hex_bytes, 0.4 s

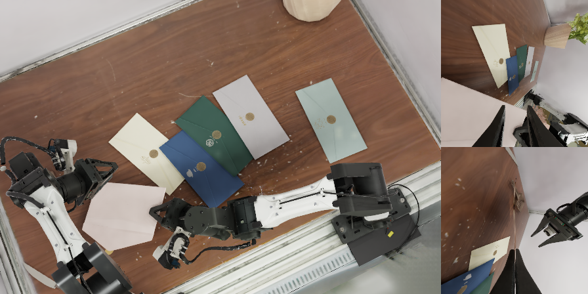R -146 1253 224, -84 49 24, -48 -87 12, 2. L -255 1236 317, 65 60 47, 48 -80 36, 35. Camera 1398, 0 96 29, 100 0 0

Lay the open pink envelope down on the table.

7FA7A38457FC7ED7FCFFF7FE7FB8068098057FF9C4
